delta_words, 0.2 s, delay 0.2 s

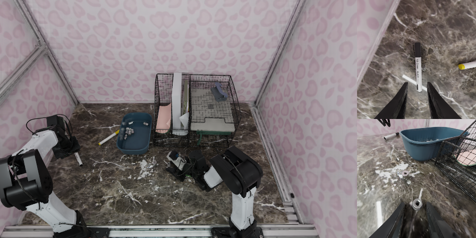R -31 865 430, -79 46 41, 46 0 89, 38. L -506 810 471, -16 96 25, 83 0 56, 38. Camera 879, 1 76 65, 100 -1 0

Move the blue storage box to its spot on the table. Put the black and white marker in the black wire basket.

R right 24 up 19 near 24 tipnear 4 ccw 5 tipright 11 close 1 L right 0 close 1
